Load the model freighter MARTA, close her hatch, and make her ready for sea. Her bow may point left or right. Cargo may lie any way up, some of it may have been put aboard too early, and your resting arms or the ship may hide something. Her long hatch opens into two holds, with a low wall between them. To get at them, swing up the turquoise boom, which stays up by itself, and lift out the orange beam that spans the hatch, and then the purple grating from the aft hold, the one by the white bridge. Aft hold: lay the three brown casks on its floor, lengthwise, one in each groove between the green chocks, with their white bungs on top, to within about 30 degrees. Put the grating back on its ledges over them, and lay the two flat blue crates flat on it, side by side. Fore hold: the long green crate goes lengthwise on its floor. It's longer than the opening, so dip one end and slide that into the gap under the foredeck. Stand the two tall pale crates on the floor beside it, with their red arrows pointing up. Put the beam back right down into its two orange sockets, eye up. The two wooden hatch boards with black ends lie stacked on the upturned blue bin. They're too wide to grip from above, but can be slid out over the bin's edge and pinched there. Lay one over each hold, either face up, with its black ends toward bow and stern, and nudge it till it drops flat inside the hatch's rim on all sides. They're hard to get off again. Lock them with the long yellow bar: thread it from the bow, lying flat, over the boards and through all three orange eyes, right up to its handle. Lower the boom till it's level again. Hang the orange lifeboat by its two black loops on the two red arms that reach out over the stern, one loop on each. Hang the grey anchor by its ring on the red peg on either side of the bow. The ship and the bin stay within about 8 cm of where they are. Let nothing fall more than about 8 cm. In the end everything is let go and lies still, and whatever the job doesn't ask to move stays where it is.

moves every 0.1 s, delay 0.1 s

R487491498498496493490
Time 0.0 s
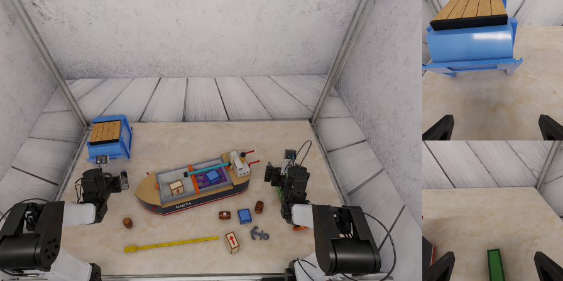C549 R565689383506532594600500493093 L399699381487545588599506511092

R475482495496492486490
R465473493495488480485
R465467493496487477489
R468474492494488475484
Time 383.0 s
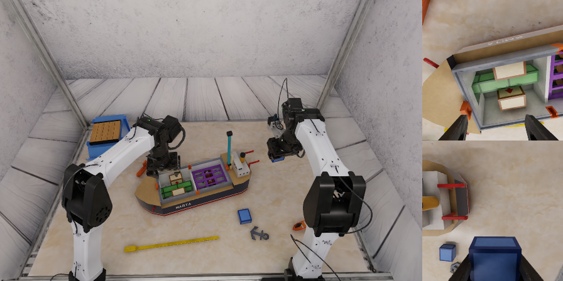C549 R554671379490597524596503528045 L456685368504600503600496508061

R486474483500502498490 L493501508500506500495
R486474482499503497490 L494501509501507500495
R480470479499502497490 L492500511501507499500
R485476483500502497490 L493504509500506500500
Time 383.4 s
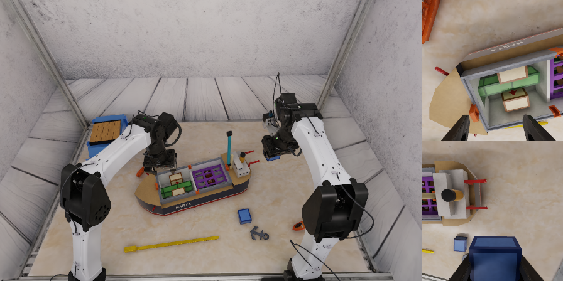C549 R547663375490597524596503528045 L454684370504600505600496503057

R487475482501502498490 L493504510500506500500
R487474481502503498490 L493505510500507500500
R482470480503503498490 L492506511500507500500
R486476484503502498490 L493508509499506500500
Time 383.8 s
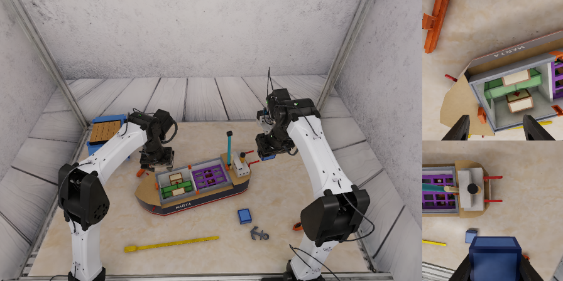C549 R540655369490596526596503528045 L451683373505600507600495498057

R486476484504503499490 L494509510499506500495
R486476483505504499490 L494510511499507500495
R481472482507504500490 L492510512499507500500
R485477488506503500490 L494512510499506500500
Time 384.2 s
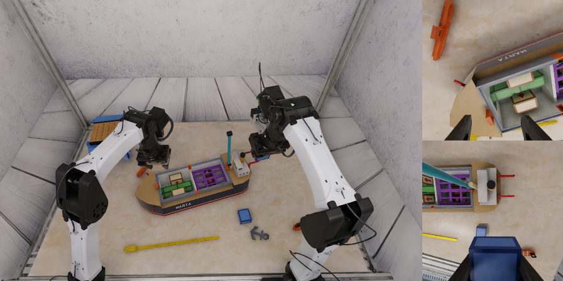C549 R533647363488595529596503528045 L449682375506600508600495493053

R484479489506504501490 L494513510499506500500
R480482490506505501490 L494513511499507500500
R473483489507504501490 L493513513499507500500
R466484490507503503490 L492514515500507500495
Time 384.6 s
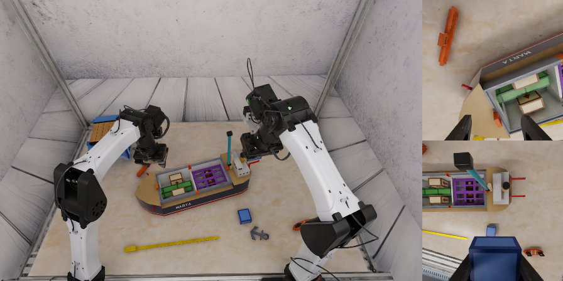C549 R524642358485593533596505529045 L446682377506599509599495488053

R465487493507504503490 L493514516500508500494
R463490497506505503490 L493514515500508500500
R474494502505505502490 L496513513500506500500
R473499505504505502490 L495513513500507499500
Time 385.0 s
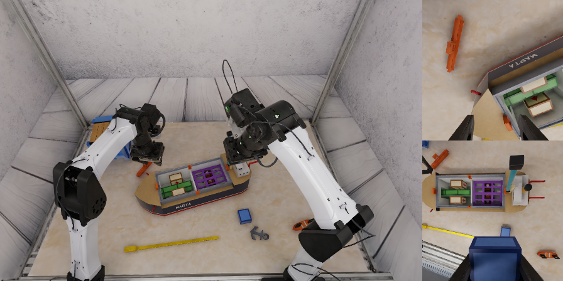C549 R512637352479591536595509531045 L443682379506599509598496483048

R469505505503505501490 L495513515500507499500
R462506504503504501490 L493513518501508499500
R457512509501501499490 L492515519501508499495
R460518516499501496490 L492516519502509500495
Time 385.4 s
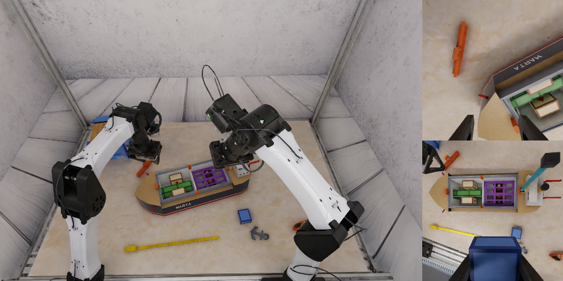C549 R502639349478591535595511531045 L440682381506599510597496477046

R467521520499501495490 L494516518502508500500
R476529524498501493490 L495516518502508499500
R485532528498501492490 L494517518502508499500
R487533534498502492490 L493518519501508499500
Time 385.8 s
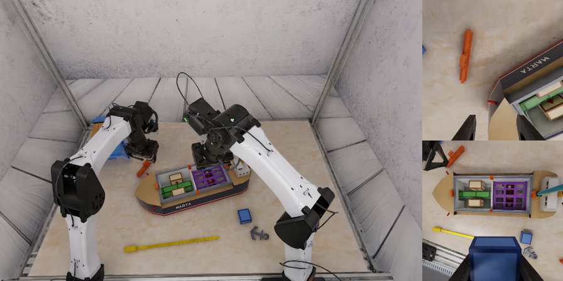C549 R493647353482594530595509531045 L437683384507599511596497471043

R489525529500501494490 L496517516501506500500
R495529531500501495490 L497518516501506500495
R499531531501500495490 L496517516502507499495
R499537536501500496490 L494518518502507499500
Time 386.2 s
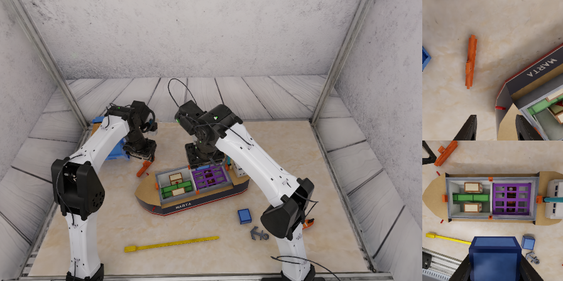C549 R490654360485595527595506529045 L435685387507599512594498466039

R497535531501499496490 L494518516501506499500
R498540530501499496490 L495521515501506500500
R499541529501499496490 L496521516501506500500
R502545531501499497490 L494522516501506500500
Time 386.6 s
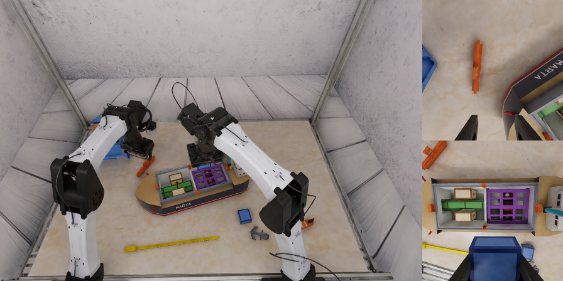C549 R490664366489596525596504528045 L433686389507599514592499461039

R501534527502499497490 L495522514500505500500
R501537528502499498490 L494523514500505500500
R500538529502498498490 L494523513500505500500
R502542529501499497490 L494523514500505499500
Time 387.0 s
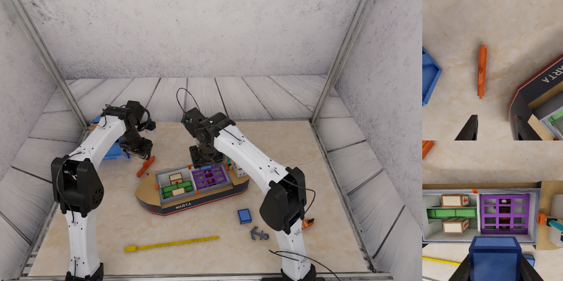C549 R491673371489596525596504528045 L430688392507599515591500458039

R502539528501499497490 L494524513500505499500
R502535524501499497490 L495524512500505499500
R502529519501498498490 L496523510500504499500
R503526517501499498490 L497524509499504499500
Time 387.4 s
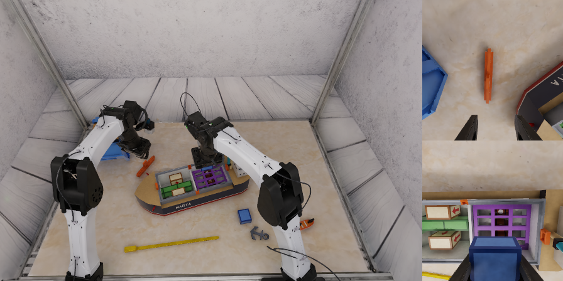C549 R492681377490596525596503528045 L428689394507598517589501455039

R503525515501499497490 L498524508498503500500
R503524514501499497490 L498523508498503499500
R503524512500499497490 L499522507498503499500
R504523512500499497490 L498520508499503499500
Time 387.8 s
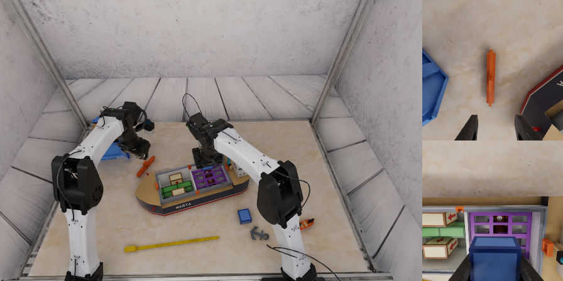C549 R492684379489596526596503528045 L427691395507598516588501453039

R504523512500499496490 L498519508
R504523511500499496490 L499520508
R504521509500499496490 L499520507
R504518508500499496490 L500519506
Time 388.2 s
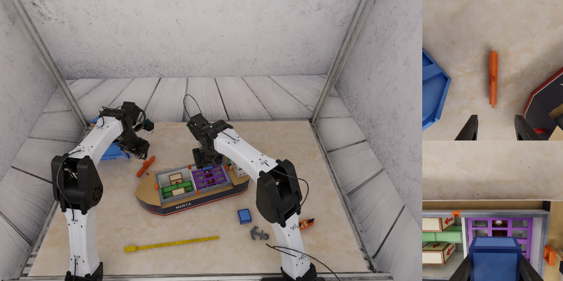C549 R492686381489596526596503528045 L426692395507598517588502452039

R505516507500499497490 L501518506
R505515507500500497490 L501517505
R505515506499500496490 L501517505
R504514506499500496490 L501516504
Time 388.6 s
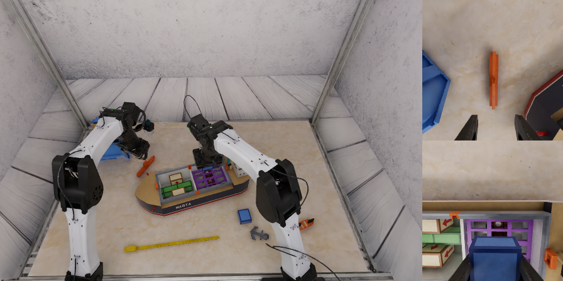C549 R492687381489596526596503528045 L427693396508598516588501452039

R504513505500499497490 L500511502
R503507505 L500505501
R503500504
R501498502
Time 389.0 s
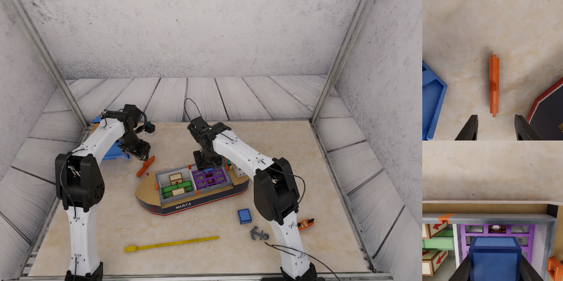C549 R493691382491596525596501529045 L427696397509598515587500451039

R501498500
hold
hold
hold
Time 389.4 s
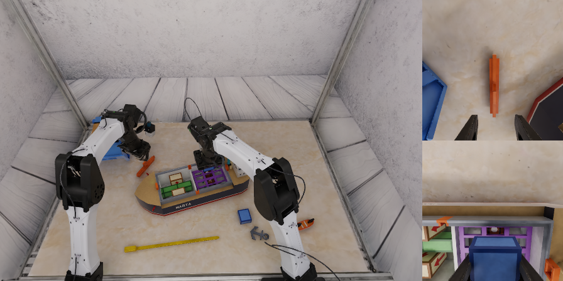C549 R493691383492596526596501529045 L427696397509598515587500451039

R500498499
R500498499
R500498499
R500498499
R499497500
R499497500
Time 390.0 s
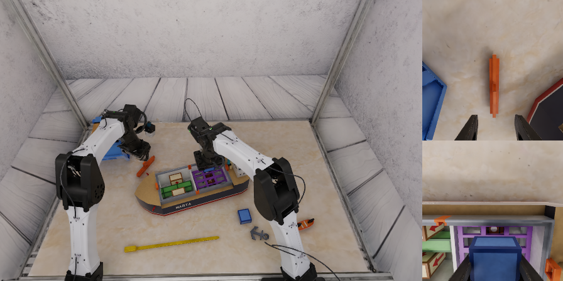C549 R494691382492596525596500529045 L427696397509598515587500451039

R499497500
R498501502
R497506504502500501490
R497511504
R498516502
R499515502
R498513502
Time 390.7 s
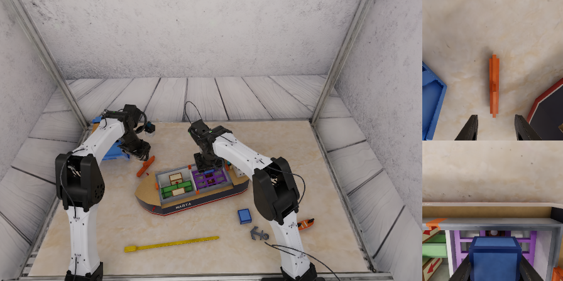C549 R494696382492597525596500529045 L427696397509598515587500451039

R498508503
R498506503
R498505503
R499506502
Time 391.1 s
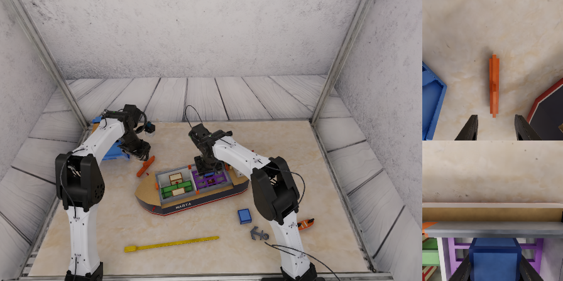C549 R494700382492596525596501529045 L427696397509598515587500451039

R499503502
R499503502501500500490
R499503502
R500503501
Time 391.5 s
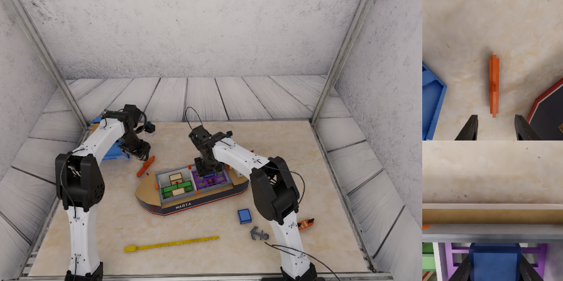C549 R493701382491596526596501529045 L427696397509598515587500451039

R500503500
R500502500
hold
hold
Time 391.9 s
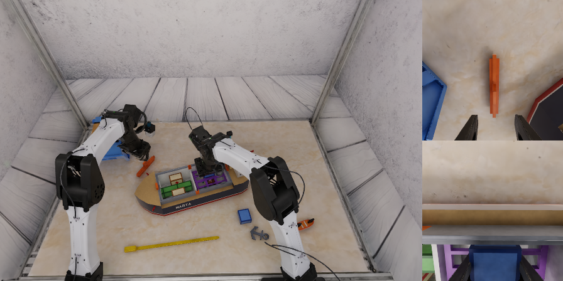C549 R493701383491596526596501529045 L427696397509598515587500451039

hold
hold
hold
R500501500500500500521
R500501500500500500521
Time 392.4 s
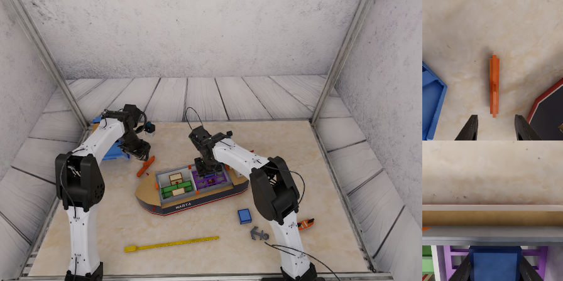C549 R494702383492596527596500529050 L427696397509598516587500451039

R500501500499500500515
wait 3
R500495499
R500489499
R500479500
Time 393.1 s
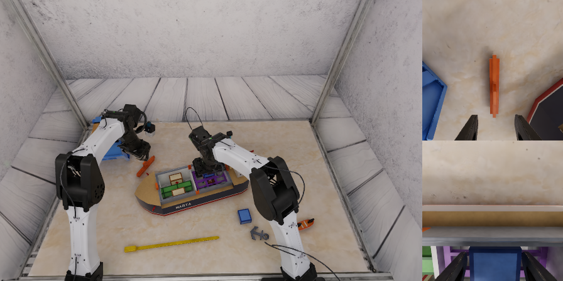C549 R494701383492596526596500529064 L427696397509598516587500451039

R499471500
R500469493501501501500
R503470485
R507477469
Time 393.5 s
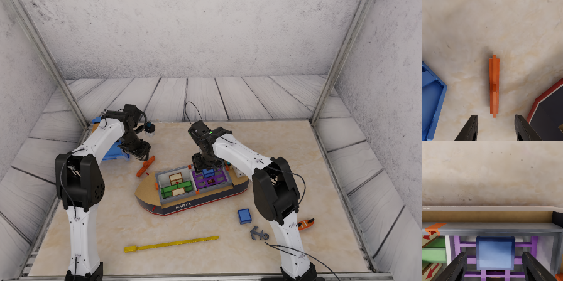C549 R494694383491596527596501529064 L427696397509598516587500451039

R510483460499503500500
R510490453498503499500
R508493454499503500500
R509495456499504500500
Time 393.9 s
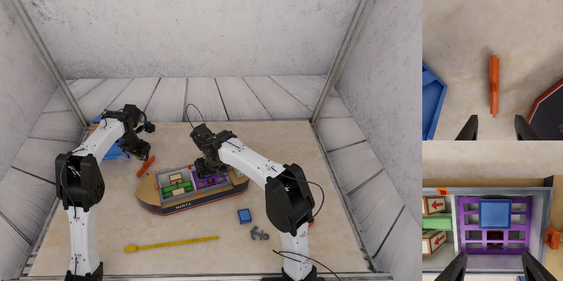C549 R497689369492596526596500529064 L427696397509598516587500451039

R510494456500504500500
R506494469501504501500
R507494469501504501500
R509495467501504500500
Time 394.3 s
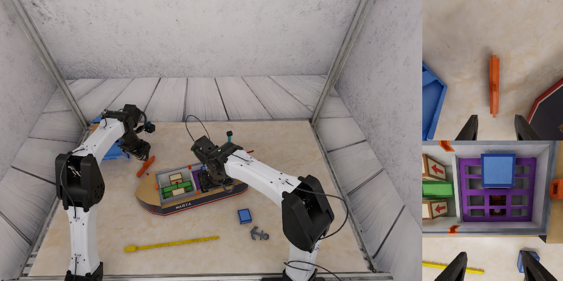C549 R500687357492596526596501528064 L427696397509598516587500451039

R512496459500504500500
R508495469500503500500
R512495470500504500500
R516498468500505499500
